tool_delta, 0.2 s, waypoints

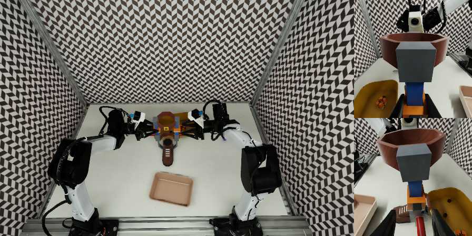R 28 677 487, -97 25 7, 7 -1 100, 45. L -106 675 490, 100 1 1, 1 4 -100, 25. Camera 892, -1 77 63, 100 1 0

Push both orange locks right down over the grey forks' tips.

R508504526506500497499 L499499500500500498475
